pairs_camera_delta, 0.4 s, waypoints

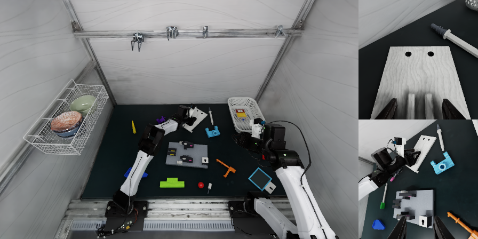R 281 89 716, -41 -16 90, 80 41 44, 31. L 99 -18 1100, 56 -15 81, 75 52 -42, 57. Camera 862, -1 -65 -76

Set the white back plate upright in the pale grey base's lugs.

R: position x=+0 y=+0 z=+0 rotation rx=+0.0 ry=+0.0 rz=+0.0 grip=+1 | L: position x=+0 y=+3 z=+1 rotation rx=-1.0 ry=-0.2 rz=-0.4 grip=-1
